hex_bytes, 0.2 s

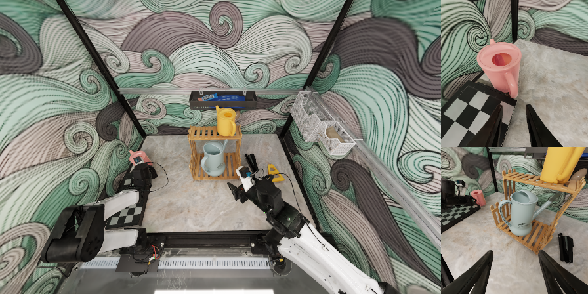R 71 552 274, -56 38 74, 80 0 61, 70. L -439 693 414, -42 48 77, 88 0 48, 38. Camera 795, 0 76 65, 100 0 0

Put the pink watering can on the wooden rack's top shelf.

80080080080080080042B8047FF8057FD80E7FC94E
